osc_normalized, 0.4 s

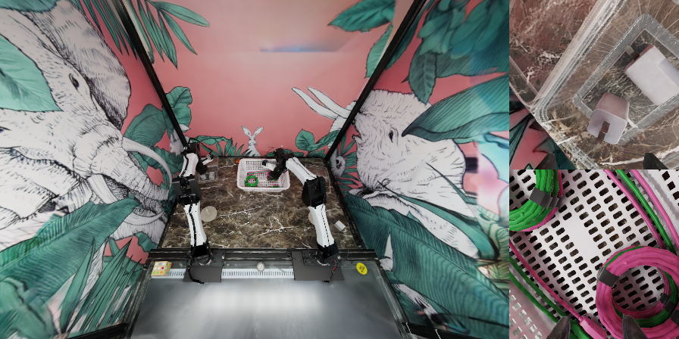R 482 -73 82, 14 30 -94, 84 -54 -5, 38. L 523 428 106, 30 14 -95, -63 -72 -30, 62. Camera -119 63 900, 63 -1 -77, 0 -100 2

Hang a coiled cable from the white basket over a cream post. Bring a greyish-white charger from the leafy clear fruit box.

[-0.001, 0.005, -0.024, 0.000, -0.004, 0.000, 0.20, 0.044, 0.047, -0.045, 0.093, 0.108, -0.200, -0.31]
